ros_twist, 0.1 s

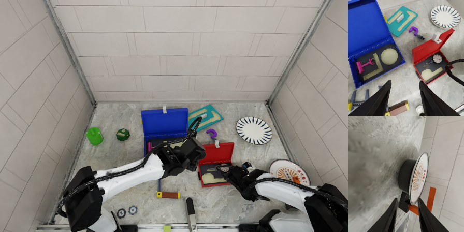R 177 -363 69, 34 -77 -55, 18 -52 84, 39. L 266 -3 172, 59 -28 -76, -41 -91 1, 57. Camera -122 66 886, 65 -1 -76, -1 -100 1

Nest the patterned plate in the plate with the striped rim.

right_twist: {linear: {x: 0.000, y: 0.000, z: 0.000}, angular: {x: 0.00, y: 0.00, z: 0.04}}
right_gripper: {position: 0.038}
left_twist: {linear: {x: 0.000, y: 0.000, z: 0.000}, angular: {x: 0.00, y: 0.00, z: 0.00}}
left_gripper: {position: 0.056}
